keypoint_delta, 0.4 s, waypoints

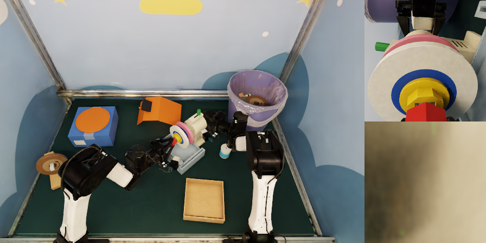R 128 772 677, -76 13 63, -9 -99 9, 51. L -34 771 525, 72 6 69, 8 98 -17, 32. Camera 882, 1 76 64, 100 -2 0

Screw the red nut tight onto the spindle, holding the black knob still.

R495500500495460500502541492 L497503501475516526525482478
